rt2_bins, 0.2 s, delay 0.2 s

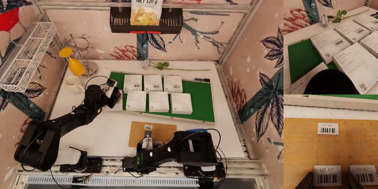R 117 -24 19, 73 -7 -67, -7 -100 3, 54. L 356 158 142, 74 -48 -47, -55 -83 -2, 42. Camera -128 10 886, 54 1 -84, 3 -100 1

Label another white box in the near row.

0 128 127 129 127 127 128 109 128 128 126 129 130 128 254
